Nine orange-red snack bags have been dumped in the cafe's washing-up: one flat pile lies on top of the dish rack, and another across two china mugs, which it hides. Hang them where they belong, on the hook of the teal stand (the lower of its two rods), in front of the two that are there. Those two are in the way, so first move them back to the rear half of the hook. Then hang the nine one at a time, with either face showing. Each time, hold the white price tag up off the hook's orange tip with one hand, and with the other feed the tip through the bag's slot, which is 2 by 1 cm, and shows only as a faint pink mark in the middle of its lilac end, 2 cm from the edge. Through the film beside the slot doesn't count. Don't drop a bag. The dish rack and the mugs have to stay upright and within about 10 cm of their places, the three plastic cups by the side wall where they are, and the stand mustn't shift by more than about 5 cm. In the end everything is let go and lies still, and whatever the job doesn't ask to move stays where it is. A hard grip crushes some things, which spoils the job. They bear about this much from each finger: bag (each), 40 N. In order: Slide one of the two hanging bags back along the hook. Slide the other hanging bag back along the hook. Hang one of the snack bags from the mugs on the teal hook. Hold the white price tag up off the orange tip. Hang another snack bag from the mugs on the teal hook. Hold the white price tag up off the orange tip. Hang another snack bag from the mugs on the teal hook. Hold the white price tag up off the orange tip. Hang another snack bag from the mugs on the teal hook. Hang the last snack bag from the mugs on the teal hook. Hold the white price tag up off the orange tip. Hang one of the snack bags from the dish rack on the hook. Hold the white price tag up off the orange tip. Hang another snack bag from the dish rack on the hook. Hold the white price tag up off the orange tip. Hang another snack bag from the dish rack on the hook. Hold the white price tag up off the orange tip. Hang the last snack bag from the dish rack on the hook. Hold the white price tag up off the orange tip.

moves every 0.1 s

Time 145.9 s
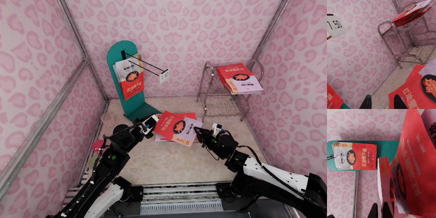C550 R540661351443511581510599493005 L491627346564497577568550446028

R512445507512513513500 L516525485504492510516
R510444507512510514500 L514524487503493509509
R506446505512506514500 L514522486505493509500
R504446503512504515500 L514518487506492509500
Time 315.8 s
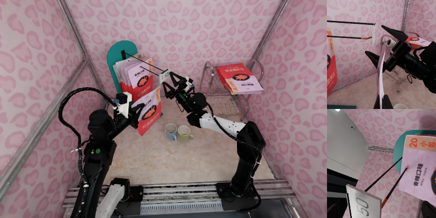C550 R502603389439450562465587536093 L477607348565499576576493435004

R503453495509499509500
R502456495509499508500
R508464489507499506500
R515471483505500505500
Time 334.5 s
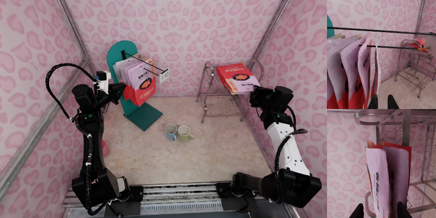C550 R619623387512521597500598479037 L452604379565497576576493435014

R497500511
R504500510
R504498509500500500500
R504495508
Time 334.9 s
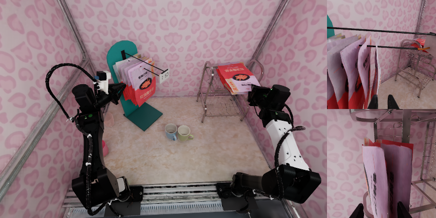C550 R619624390511523597499597477037 L452604379565497576576493435014

R504496509
R503497507
R502497504
R502497502
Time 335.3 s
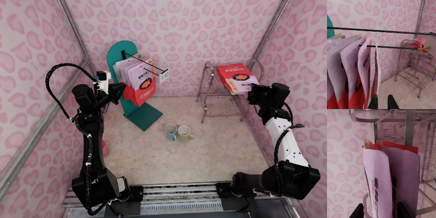C550 R620624392511523597499597477037 L452604379565497576576493435014

R502498501506500499500
R502498500512501499500
R502501498517501498494
R501500496519501498494
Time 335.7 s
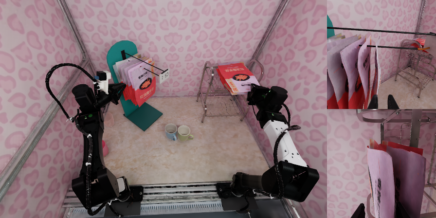C550 R620624392511512599501599488033 L452604379565497576576493435014

R501500497514500499488
R502500498508500500488
R502501498504500501488
R502500498503500501489
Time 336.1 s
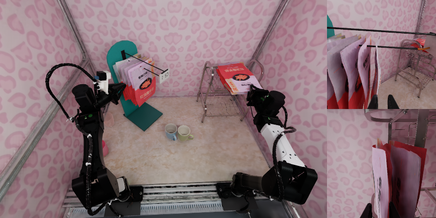C550 R620624392511504599502600495016 L452604379565497576576493435014

R502501498502501501490
R502502498501501501492
R502500498
R502498498
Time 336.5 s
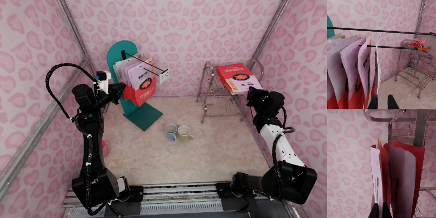C550 R619625392511504599501600496003 L452604379565497576576493435014

R501499498
R501499498
R501499498
R501499498
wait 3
R501491498503500499500 L511503490502499503500
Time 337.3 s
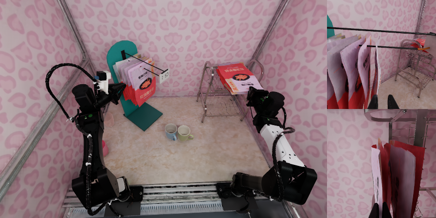C550 R619624392511503599501600497003 L452604379565497576576493435014

R500483497506500499500 L522504480505499506500
R500480497507500499500 L527506476506499508500
R500473496510500499500 L533508471506499509500
R500467495512500498500 L531512473506498510500
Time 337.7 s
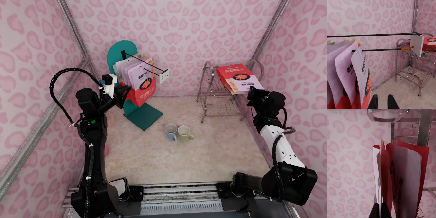C550 R619623391511502599501600498003 L461603370566496575575504434014

R500464495513500498500 L526518479504497509500
R500454490513500498500 L525519480504496510500
R499445485514499498500 L526519480504495510500
R499440483515499498500 L524519482504495510500
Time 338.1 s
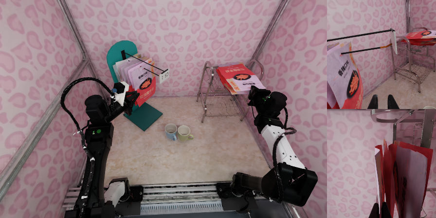C550 R620621390511500599501600500003 L472604362567496574574516434014

R485441477514495498500 L522518482504495510500
R471445472514492498500 L519518484504494510500
R459449468513488498500 L521520484503494510500
R464452474514489498500 L514519490502494508500
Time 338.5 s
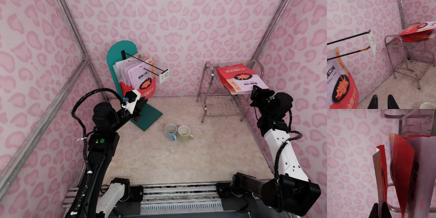C550 R615615383508498600501600502003 L481606354567497574572527436014

R461458476513488499500 L512518491502494508500
R460466477511488500500 L514518490503494508500
R457472475509487501500 L520519486503495509500
R464473478509488501500 L515516488503495508500
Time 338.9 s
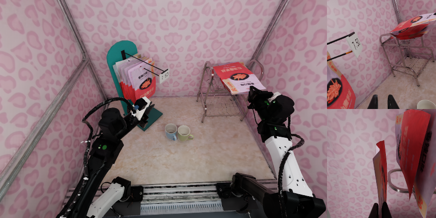C550 R607612378501496600501600504003 L487608349567498574570534437014

R459473477509486501500 L511514490504493508500
R454473475509484500500 L513515490504493509500
R449475473509483500500 L519517486504494510500
R464474478510488500500 L512515491503494508500
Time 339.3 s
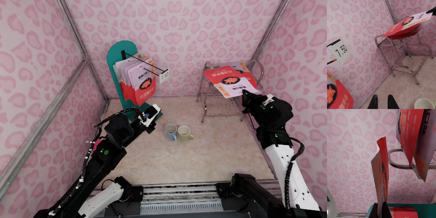C550 R593611370485497599500600503003 L496610341568499573566543439014

R467477478510489501500 L510515493504492508500
R467480479509489501500 L511514491505492508500
R461483476508488502500 L519514485506494509500
R471479481509491502500 L511510491505494507500
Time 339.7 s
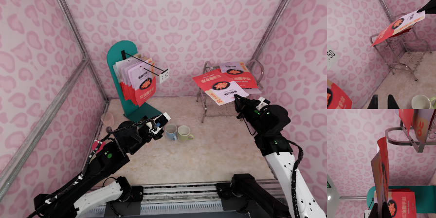C550 R581614364472498596499600502003 L503613335568502574563551441014

R473481481509492502500 L509508494506492506530
R473483482509492502500 L512507492507492506530
R468488480508491502500 L520508485507494507517
R474484483509492502500 L515509491506494506500
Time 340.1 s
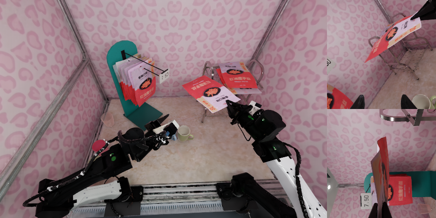C550 R571618358461501592499600499003 L509613330567501575560559446044

R475484484509492502500 L512508493506493506500
R475485484509493503500 L513508491506493506500
R470488482509491503500 L518506484507495506500
R475484485510492503500 L514506488506496505500
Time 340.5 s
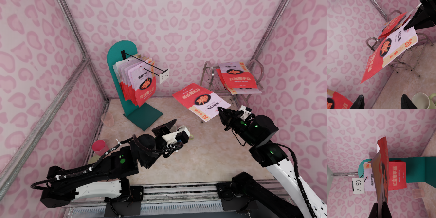C550 R561624353450504587501600496003 L515616325565503576555567450044

R478482487510493504500 L512505491506495504500
R481479488510495505500 L510504491505495503500
R481478488511495506500 L512505489505496503500
R482475488511495506500 L512506489504497504500
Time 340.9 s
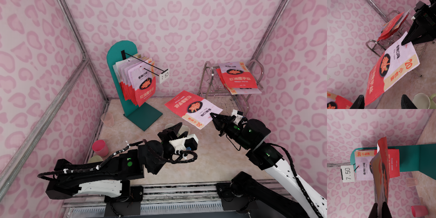C550 R553630349443508582504600493003 L520617322563502577553572455044

R486471491512496507500 L508505492503496503500
R490466493513498508500 L505504494503497502500
R493464495513498509500 L503502495502498501500
R496463497513499509500 L503500495
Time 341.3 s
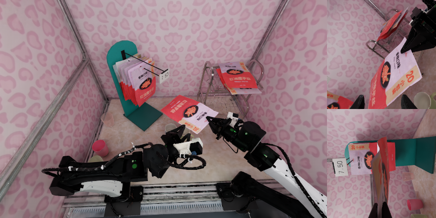C550 R550633347440511579506599491003 L522618320562502579551575458044

R498460497514499510500 L505501493502499500500
R498459497514500510500 L507502492502499501500
R497459497514499510500 L506501492
R497458497514499510500 L505500493502499500500
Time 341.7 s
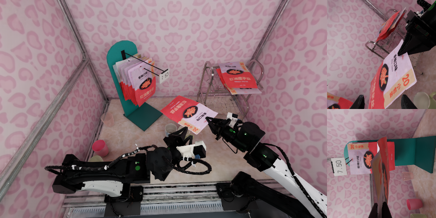C550 R549633347440511579506599491003 L525619318562502579549577460044

R498458497514499510500 L502499495
R498458497513499510500 L501498497
R498459497513499510500 L500498498
R498459497513499510500 L500500498
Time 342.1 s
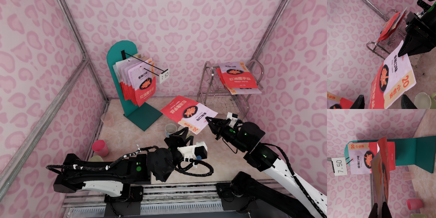C550 R549633347440510579506599492003 L525618318561501579549578461044

R498459497513499510500 L500500497
R499460498513500509500 L500500497
R501463499512500509500 L500501498
R502468499510501507500 L500502499
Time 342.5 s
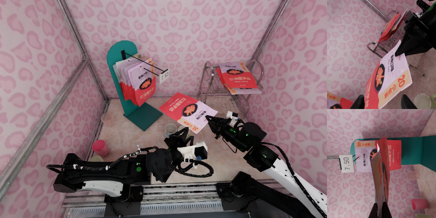C550 R548629346439504579502600497003 L525618317561500579551577461044

R502473499508501506500 L500503500
R502478499506501505500 L500503499
R501484499504500503500 L501504499
R500492500 L501504500
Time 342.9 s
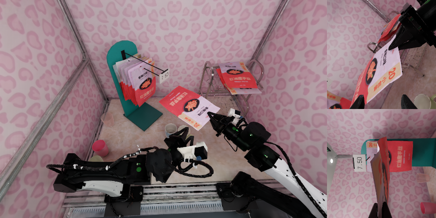C550 R549623346439496579497600503003 L525618317561500579551577461044

L500504500
R499505501 L500502500
R499506501
R499506501
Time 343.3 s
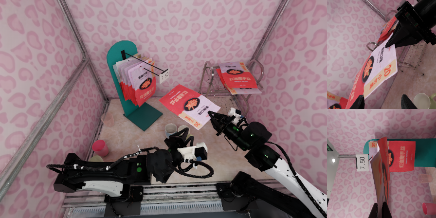C550 R549622346439495579497600504003 L525618317561500579550577461044

R499506501
R500505501
R500505500
R500505500
R499504500
R499504500
R499503500
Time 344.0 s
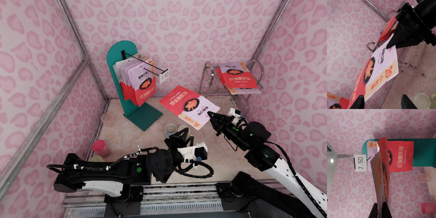C550 R549623346439496579497600503003 L525618317561500579550577461044

hold
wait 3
L501501506505502506500
L503503512510505512500
L505504517515508517500
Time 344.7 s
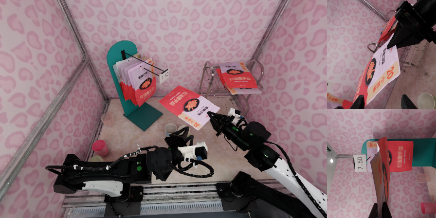C550 R549623346439496579498600503003 L525619320562500579545582464044

L506506517517510519500
L510506514518512520500
L514506513518513520500
L519505514517511519500
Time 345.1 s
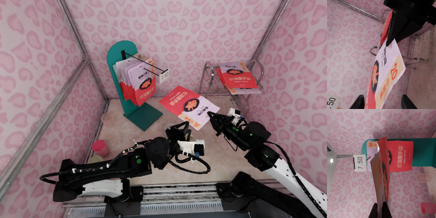C550 R549623346439496579498600503003 L526621327567501575527593475044

L524505516516510518500
L529504516514508515500
L527496516513506510500
L523484513512505504500
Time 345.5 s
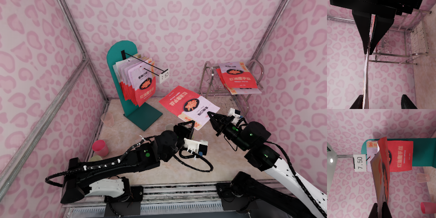C550 R549623346439496579498600503003 L533628333570508571505599484044

L514478508509504499500
L511478508508503498500
L509480508507502497500
L510481509506501498500
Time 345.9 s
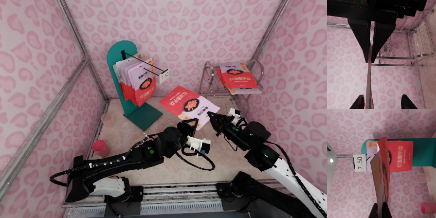C550 R549623346439496579498600503003 L537628335572507569501599490044

L510483509506501498500
L509482508506501498500
L508483509506501497500
L508483509505501497500
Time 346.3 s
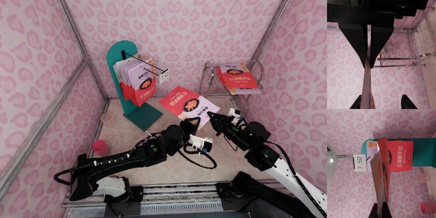C550 R549623346439496579498600503003 L539628337572507569497600493044

L507483507505501497500
L504482505504500496500
L503482503503500495500
L502482503503500495494
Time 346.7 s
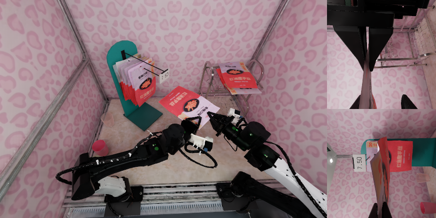C550 R549623346439497579498600502003 L540628338572507569496600494043

L502482503503500495494
L501483503503500495488
L501485502502500495488
L500491502501500496488
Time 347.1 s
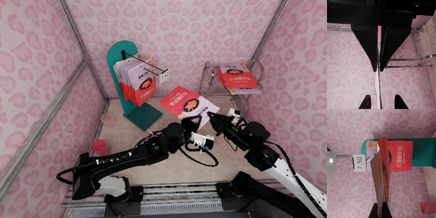C550 R549623346439497579498600502003 L541624338572503569500600496027

L501496501500500498488
L501500500500500500488
L500501500500500500489
L500501500500500500491
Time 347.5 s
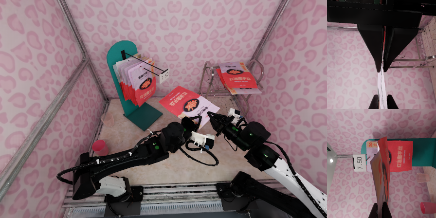C550 R549623346439496579497600503003 L541623339572501569501600497009

L500501500500501500494
hold
R500502500 L500502499
R500502500 L500503499
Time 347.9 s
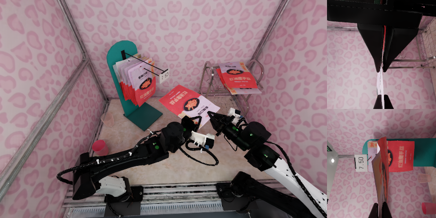C550 R549622346439495579497600503003 L541623339572501569502600497003

R500502500 L500503499
R500502500 L499502499
R500502499 L499503499
R500502499 L500503499
R500502500 L500502499
L499502499
R500502499 L499502499
R500502499 L500502499
L500502499
L499502500
hold
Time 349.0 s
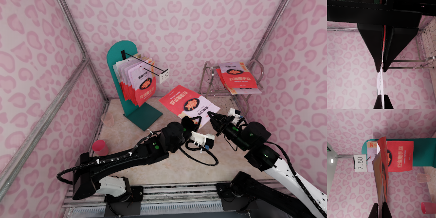C550 R549623346439496579497600503003 L541623339573501569501600497003

hold
hold
hold
hold
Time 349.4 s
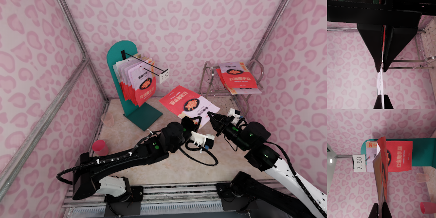C550 R549623346439497579498600502003 L541624339573502568501600497003

R500498500501500500540
R500498500501500500540
R500501501500500500530 L499497500
R499505502499501499508 L499491500
